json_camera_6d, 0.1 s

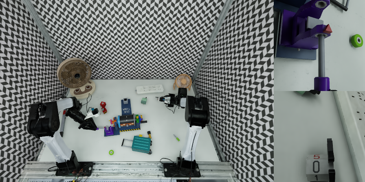R 210 67 1029, -62 -6 78, 12 -99 2, 23. L -275 243 829, 71 64 29, 10 32 -94, 12. Camera 871, -1 -64 -77
{"right": {"position": [0.210, 0.067, 1.029], "rotation": [-0.774, -0.107, -0.624, 0.121, -0.992, 0.020], "gripper": 0.023}, "left": {"position": [-0.275, 0.243, 0.829], "rotation": [0.698, -0.697, -0.163, 0.100, 0.321, -0.942], "gripper": 0.012}}

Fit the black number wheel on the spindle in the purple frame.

{"right": {"position": [0.207, 0.058, 1.031], "rotation": [-0.774, -0.079, -0.628, 0.112, -0.994, -0.013], "gripper": 0.023}, "left": {"position": [-0.275, 0.243, 0.829], "rotation": [0.698, -0.697, -0.162, 0.100, 0.320, -0.942], "gripper": 0.000}}
